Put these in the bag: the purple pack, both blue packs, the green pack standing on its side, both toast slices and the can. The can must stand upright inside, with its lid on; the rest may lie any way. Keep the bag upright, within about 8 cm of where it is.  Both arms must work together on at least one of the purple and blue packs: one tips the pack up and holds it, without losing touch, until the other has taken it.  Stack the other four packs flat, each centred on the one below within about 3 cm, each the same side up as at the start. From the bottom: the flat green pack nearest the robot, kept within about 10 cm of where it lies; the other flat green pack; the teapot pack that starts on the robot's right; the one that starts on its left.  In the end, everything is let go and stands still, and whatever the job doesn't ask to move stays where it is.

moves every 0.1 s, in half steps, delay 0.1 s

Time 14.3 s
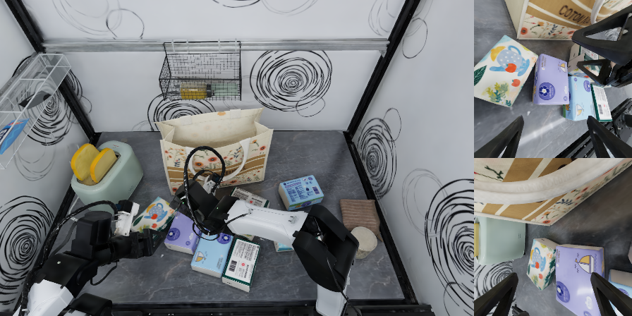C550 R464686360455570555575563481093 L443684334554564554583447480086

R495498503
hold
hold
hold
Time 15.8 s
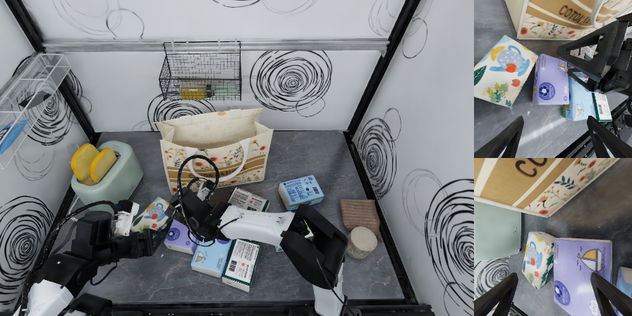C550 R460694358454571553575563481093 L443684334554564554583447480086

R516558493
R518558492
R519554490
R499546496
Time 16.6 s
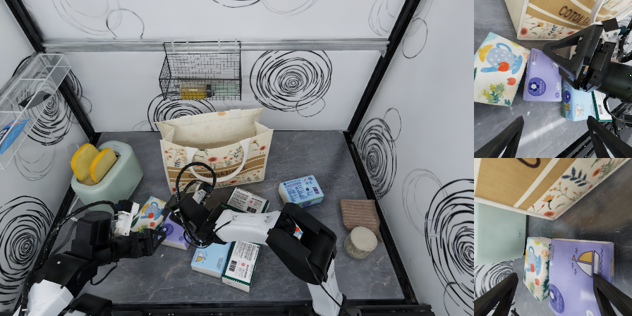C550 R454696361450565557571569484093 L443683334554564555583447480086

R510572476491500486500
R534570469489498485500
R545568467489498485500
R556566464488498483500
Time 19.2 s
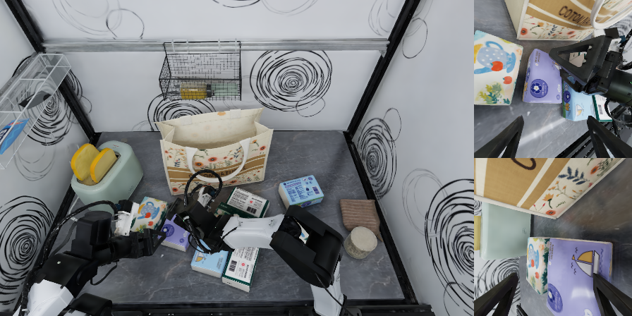C550 R457696359445559559565575487093 L443683334554564555583447480086

R570578471485500470500
R572578472485500470500
R571578470485498470500
R569578471485498470500
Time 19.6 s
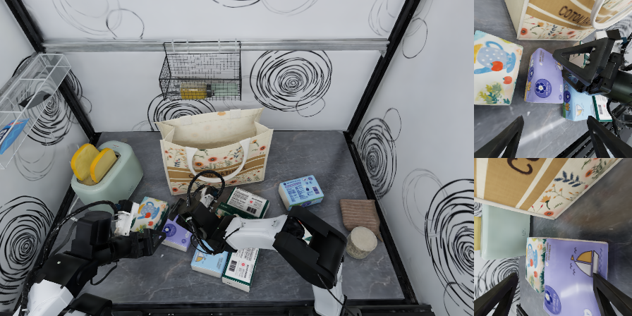C550 R459696358445559559565574487093 L443683334554564555583447480086

R564576472485498470500
R558576473485498470500
R555576474485498470500
R555574474484498472500
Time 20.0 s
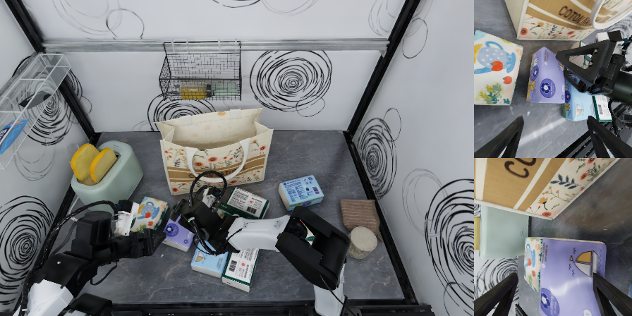C550 R460696358445560559566574487093 L443683334554564555583447480086

R555574474484500472500
R555574474484500472500
R554574474486500472500
R554574474486500472500
R560574473486500472500
R565574470484498472500
R565574470484498472500
R565572470486498472500
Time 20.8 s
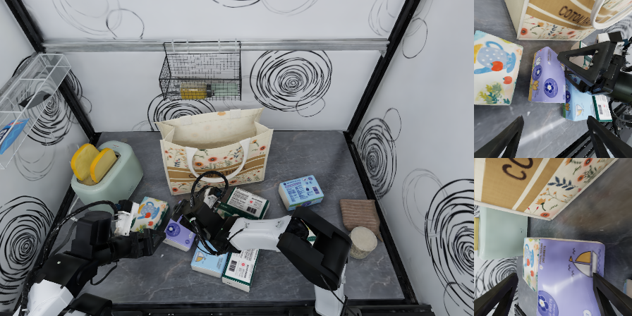C550 R462697358446560559567573486093 L443683334554564555583447480086

R563570470486498474500
R558566471487498476500
R550560471487498476500
R548558472487496476500
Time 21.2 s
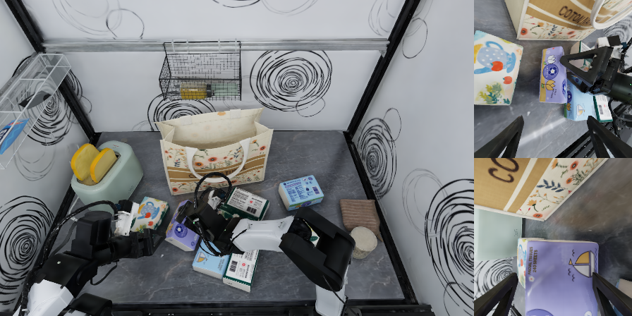C550 R465699357448562558568571485093 L443683334554564555583447480086

R545558474487496478500
R543556473489496479500
R543556473489498479500
R539550476489498479500
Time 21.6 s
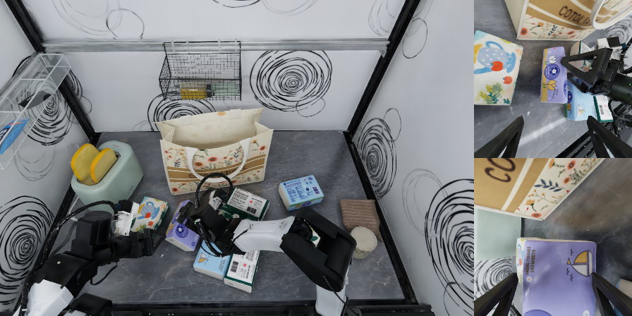C550 R466699357448562558568571485093 L443683334554564555583447480086

R536550478489498479500
R536550478489498479500
R536550478489498479500
R536550480489498479500
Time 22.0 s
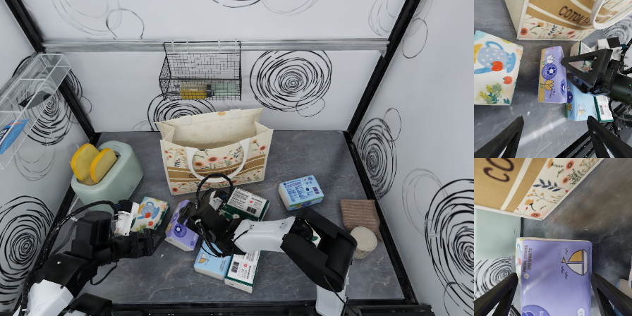C550 R466699357448563558569571485093 L443683334554564555583447480086

R536550480489498479500
R536550480491498479500
R536550480491498479500
R536550480491498479500
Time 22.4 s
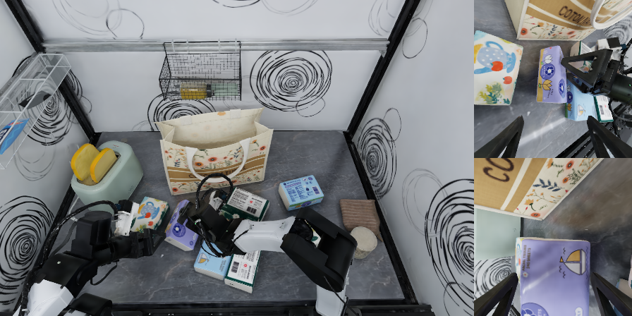C550 R466699357448563558569571485093 L443683334554564555583447480086

R536548480491498479500
R536550480491498479500
R536550480489498479500
R536548480491498479500
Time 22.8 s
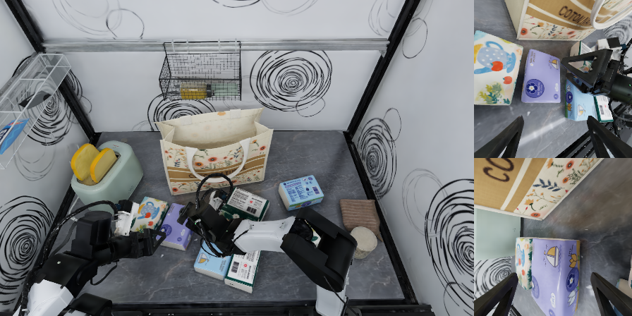C550 R466699357448563558569571485093 L443683334554564555583447480086

R536548480491498479500
R526528484492498484500 L478510497496500491500
R519508490495498488500 L454520493494500482500
R510488494496500493500 L446530493492502473500
R500468500499500498500 L463536483489512467500
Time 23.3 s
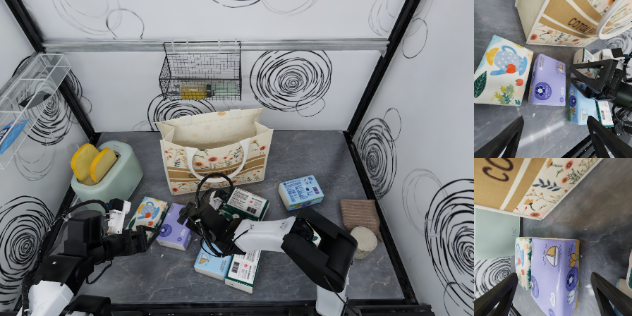C550 R466699356448564557569570484093 L436684336552562559581443487086

R484464507499500494500 L499526477492522471500
R466458513500500492500 L518512477498522481500
R451462517499502485500 L530498478505522489500
R451482517497502479500 L523498483504516493500
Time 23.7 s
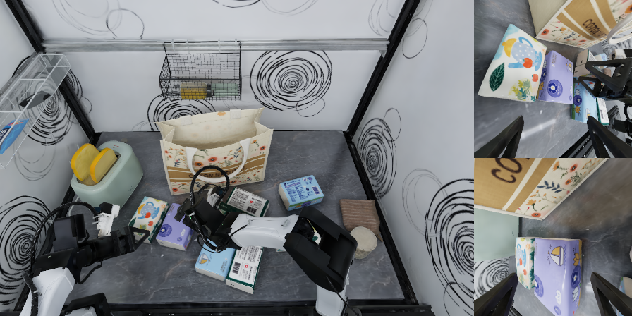C550 R462694359451567556572567483093 L431688336560558555575434489086

R463502508496502474500 L518502484499512494500
R487510501497504479500 L514504485499510494500
R495506503498504481500 L511504486499506496500
R492498506502504484500 L507504489
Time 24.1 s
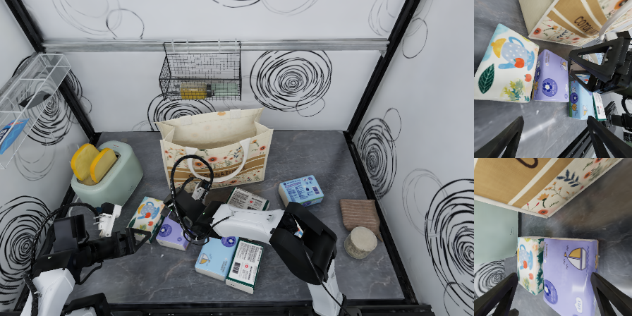C550 R457696359458574552579559481093 L433688335563556554573433485086

R481490512503504486500 L503502495
R479490509503504488500
R482492508503504488500
R484494507503504488500
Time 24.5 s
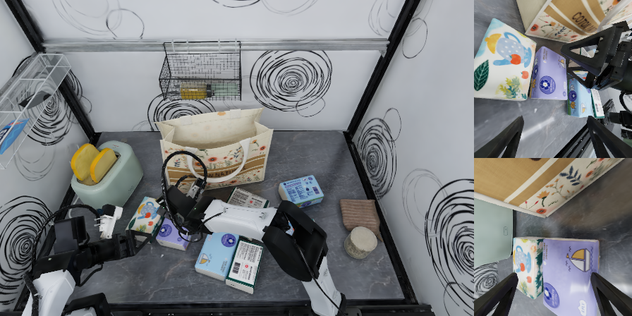C550 R455696360463578551582553479093 L433688334564556553572433484086

R486494507505504489500
R490492506504504493500
R495492505505504497500
R497490505506504499500
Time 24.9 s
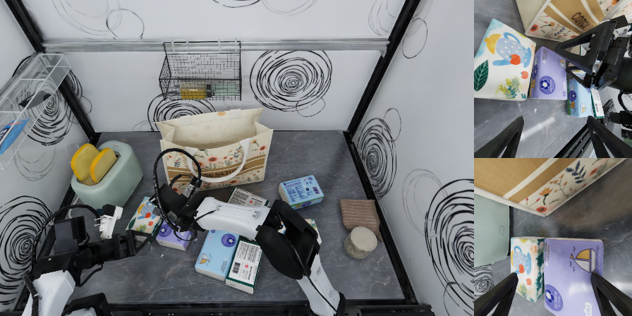C550 R453696360467580550585548479093 L433688334564556553572433484086

R494488507508504500500
R494488507508504502500
R494488507508504502500
R492488506506502501500
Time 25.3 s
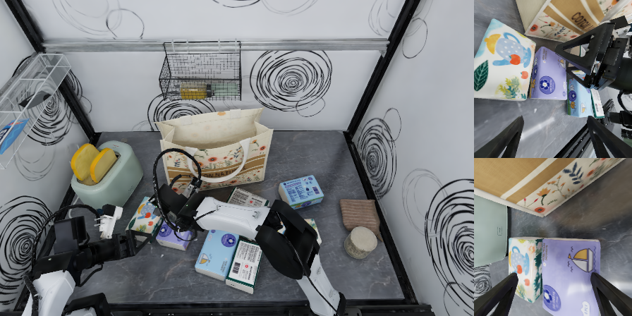C550 R454697360468580550585547478093 L433688334564556553572433483086

R492488506505502503500
R492492506
R497498503
hold
